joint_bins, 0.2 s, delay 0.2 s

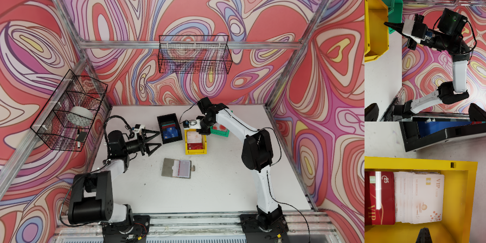R joints 28 129 116 -58 -10 -66, 446 -36 99, 23 31 -92, 97 5 25, 0. L joints 5 82 31 43 76 -83, 314 170 212, 34 -94 -4, 3 -3 100, 90. Camera -130 61 878, 64 -1 -77, -1 -100 0

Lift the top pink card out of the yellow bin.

135 156 168 112 152 135 0 128 128 128 128 128 128 255
